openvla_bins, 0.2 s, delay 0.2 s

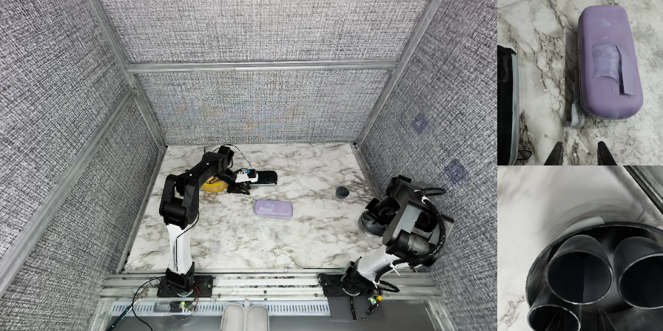R 518 230 873, -1 59 81, 65 62 -45, 25. L -4 111 930, 70 54 48, -13 75 -65, 26. Camera 885, -2 -64 -77

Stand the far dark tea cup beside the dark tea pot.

128 128 128 128 128 128 64 128 128 128 128 128 128 73
